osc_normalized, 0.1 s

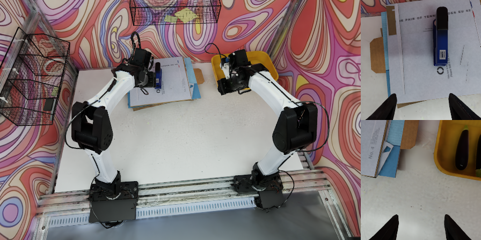R 396 -202 178, 46 13 -88, 26 -96 0, 59. L 449 167 183, 57 0 -82, -3 -100 -2, 66. Camera -189 39 918, 50 -3 -87, -6 -100 0

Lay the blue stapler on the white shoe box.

[0.000, 0.000, 0.000, 0.000, 0.000, 0.000, -0.34, 0.003, 0.000, 0.007, 0.000, 0.000, 0.000, -0.48]
